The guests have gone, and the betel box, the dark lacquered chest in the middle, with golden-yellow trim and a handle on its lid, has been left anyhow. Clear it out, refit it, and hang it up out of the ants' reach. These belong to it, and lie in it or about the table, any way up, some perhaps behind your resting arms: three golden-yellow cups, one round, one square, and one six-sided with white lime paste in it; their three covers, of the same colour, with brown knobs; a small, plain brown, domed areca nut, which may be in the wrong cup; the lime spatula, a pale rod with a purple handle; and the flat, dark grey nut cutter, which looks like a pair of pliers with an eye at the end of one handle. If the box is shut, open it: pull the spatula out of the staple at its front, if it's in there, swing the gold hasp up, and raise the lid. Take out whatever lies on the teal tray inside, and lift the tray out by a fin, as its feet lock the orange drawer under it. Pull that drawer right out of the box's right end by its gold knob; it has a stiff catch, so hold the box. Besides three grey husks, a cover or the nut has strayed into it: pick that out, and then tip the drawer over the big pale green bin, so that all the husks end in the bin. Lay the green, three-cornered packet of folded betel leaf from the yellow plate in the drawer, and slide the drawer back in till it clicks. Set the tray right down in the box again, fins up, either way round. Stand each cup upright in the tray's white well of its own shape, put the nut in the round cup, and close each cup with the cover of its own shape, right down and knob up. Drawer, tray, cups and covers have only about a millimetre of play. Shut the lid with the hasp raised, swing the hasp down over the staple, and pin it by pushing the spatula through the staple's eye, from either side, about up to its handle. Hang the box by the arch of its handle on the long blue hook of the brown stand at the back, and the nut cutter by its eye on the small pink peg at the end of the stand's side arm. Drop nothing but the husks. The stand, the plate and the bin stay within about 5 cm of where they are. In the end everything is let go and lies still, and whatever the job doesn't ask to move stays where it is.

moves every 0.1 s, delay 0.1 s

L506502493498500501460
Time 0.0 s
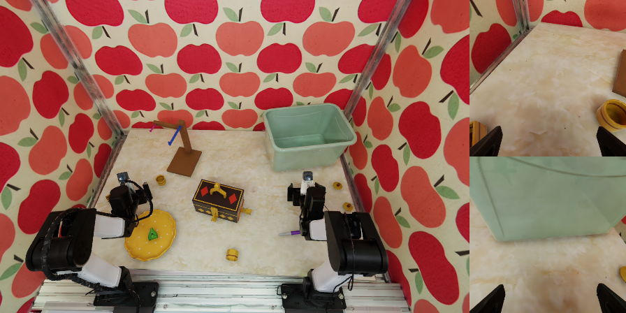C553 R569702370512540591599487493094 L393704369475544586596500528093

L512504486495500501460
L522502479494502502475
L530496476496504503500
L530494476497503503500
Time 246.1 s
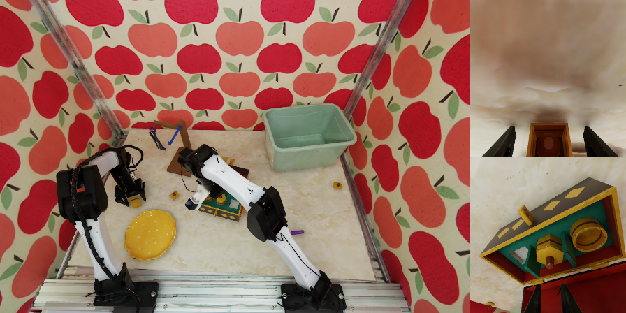C553 R483692354518597513432503573021 L394720356508597479594499534067

L493482521533499513500
L492483524534498513500
L490484524535497514500
L490484525535497514500
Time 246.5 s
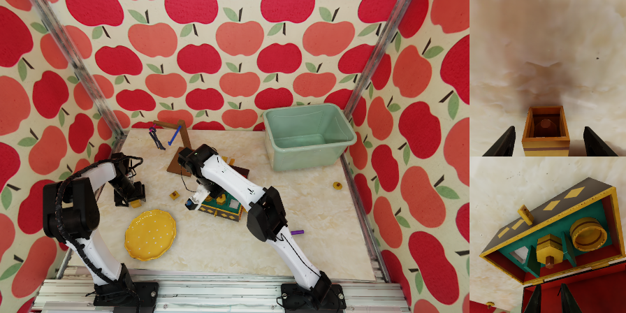C553 R483692354518597513432503573021 L395717355501600500594499533067

L490483526535496514500
L490481527536496514500
L489479526536496514500
L490479523535496513500
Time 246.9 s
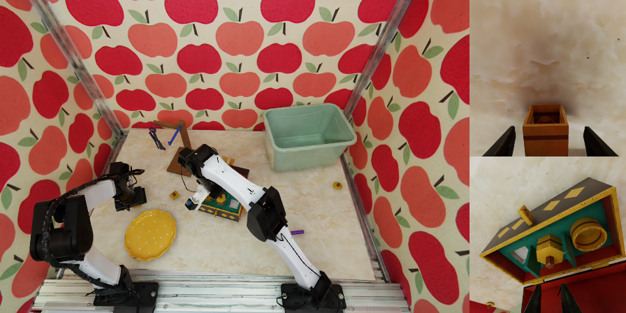C553 R483692354518597513432503573021 L395717355491596527595500533067

L491478521535496512500
L494482519531497510500
L495484518527497508500
L494483521522497506500
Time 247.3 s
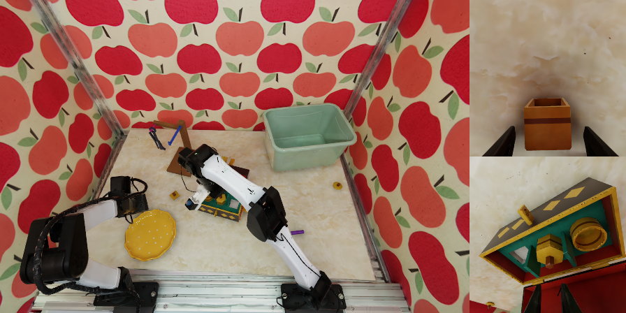C553 R483692354518597513432503573021 L396719353484588544595501532067

L493484521518497505500
L493485520515497504500
L494488517513497503500
L494491513510497503500
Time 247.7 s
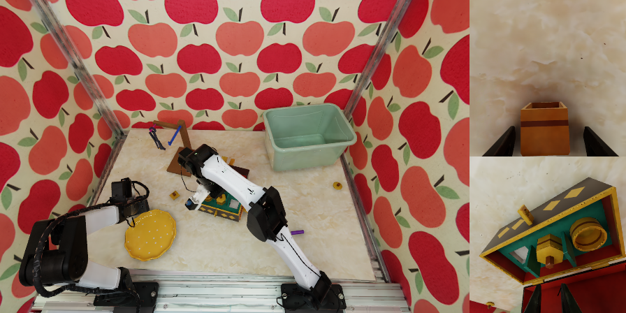C553 R483692354518597513432503573021 L396719354483585550595500532067

L494494511508497503500
L495496509507497503500
L495499507506497502500
L495497507506497502500
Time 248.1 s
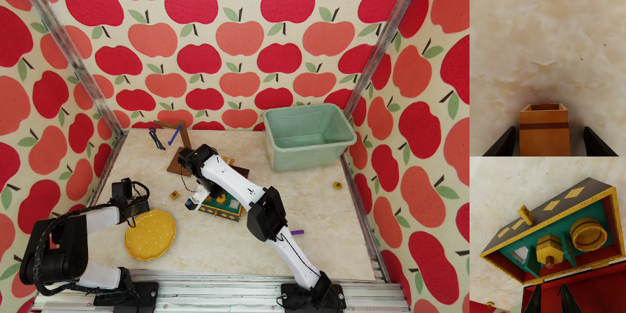C553 R483692354518597513432503573021 L396719354483585550595500532067

L495496508506497502500
L495496507506497502500
L495496507506497502500
L495496506506497502500
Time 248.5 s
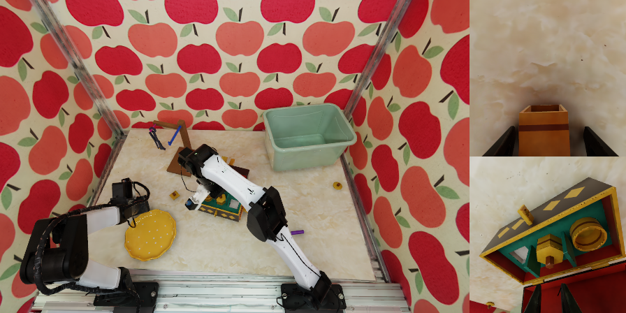C553 R483692354518597513432503573021 L396719355483584551595500532067

L495496506506497502500
L496496506505497502500
L497496505504498501500
L498496505503499501500
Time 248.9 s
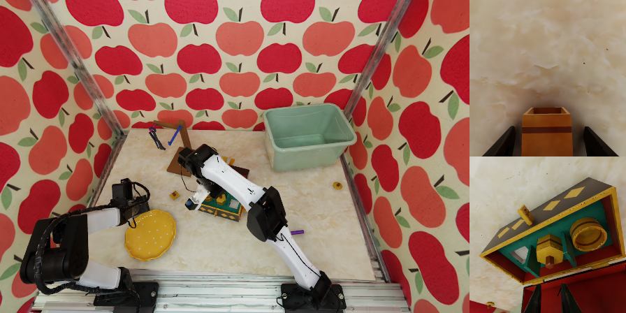C553 R483692354518597513432503573021 L395719355481583553594500534067

L498496504
L499497503
L499497502
L499498501
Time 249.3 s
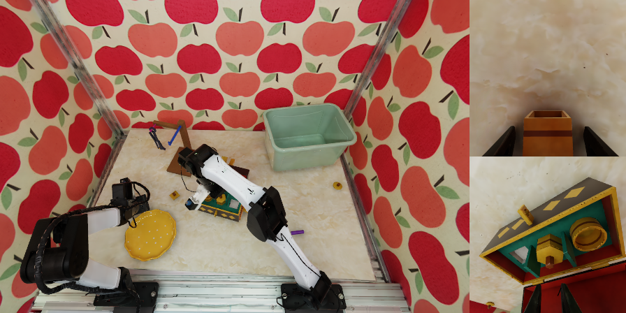C553 R483692354518597513432503573021 L395719356480582554594500535067

hold
hold
L500499501500500500460
L500499501500500500460
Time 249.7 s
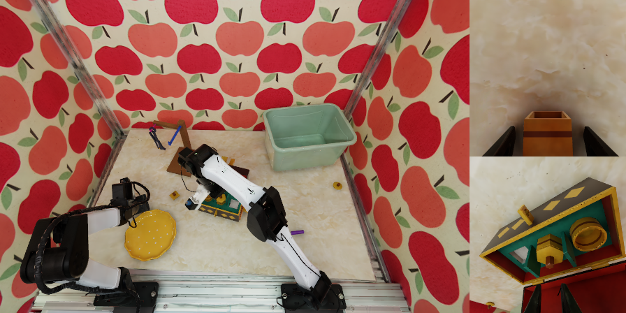C553 R483692354518597513432503573021 L395719356480582554594500535058

L500499501500500500460
L500499501500500500467
L500499501500500500467
L500499501500500500467
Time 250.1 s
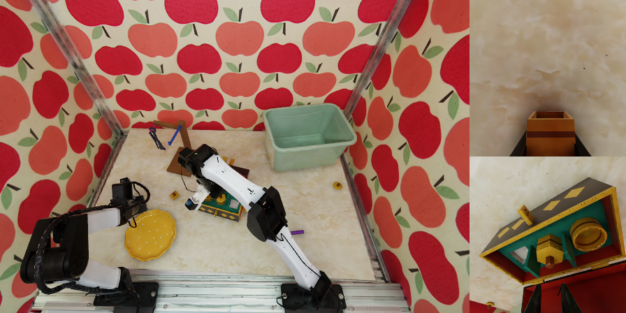C553 R483692354518597513432503573021 L394719356480582554594500535033

L502499493494501498490
L505500486487502496490
L506498484480502493490
L507497483475502491490
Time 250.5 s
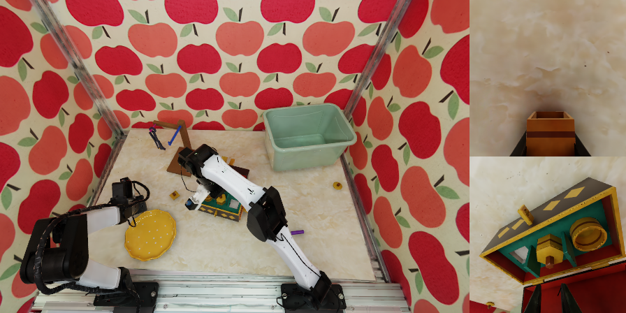C553 R483692354518597513432503573021 L395719355481585550594501535033

L506496485473501489490
L505499483470501488490
L507504480468501487490
L508503479467501486490
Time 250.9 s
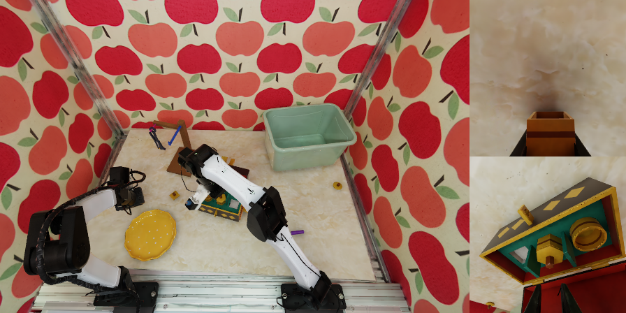C553 R483692354518597513432503573021 L394714357488595529594501535033

L509500479468501486490
L509498479468501486490
L509497478468501486490
L509497477467501486490
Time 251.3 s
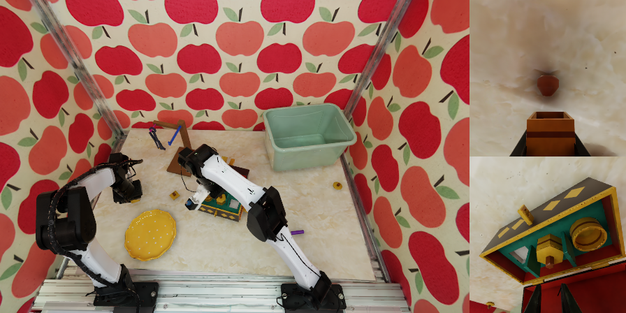C553 R483692354518597513432503573021 L394713359497600506594501535033

L507497481468501487490
L505497484470501488490
L503498489476500490490
L503499491482500492490
